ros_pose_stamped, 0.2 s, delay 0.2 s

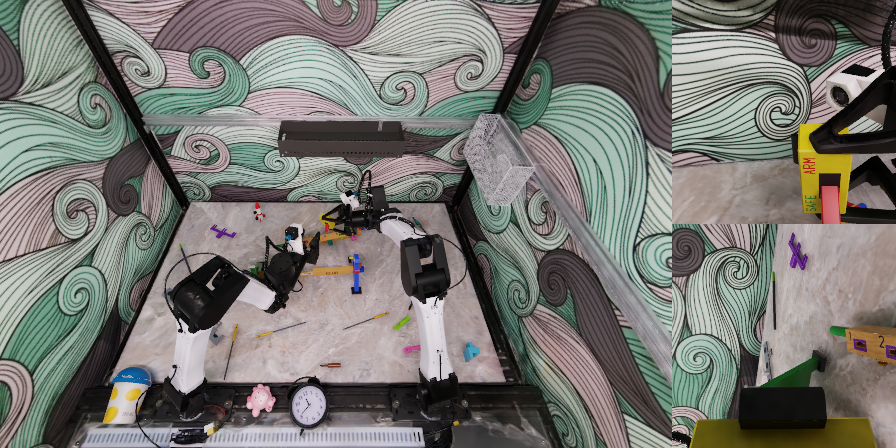R 507 -35 156, 10 95 -29, 17 -30 -94, 64. L 450 22 168, 94 -35 7, -35 -92 14, 53. Camera -134 -53 896, 65 -1 -76, 0 -100 1
right_pose: {position: {x: 0.5075, y: -0.0355, z: 0.1560}, orientation: {x: -0.802, y: -0.038, z: -0.092, w: 0.589}}
right_gripper: {position: 0.0637}
left_pose: {position: {x: 0.4499, y: 0.0221, z: 0.1676}, orientation: {x: 0.678, y: -0.072, z: 0.709, w: 0.180}}
left_gripper: {position: 0.0532}

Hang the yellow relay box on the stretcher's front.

right_pose: {position: {x: 0.5081, y: -0.0121, z: 0.1692}, orientation: {x: -0.775, y: -0.058, z: -0.068, w: 0.625}}
right_gripper: {position: 0.0232}
left_gripper: {position: 0.0537}
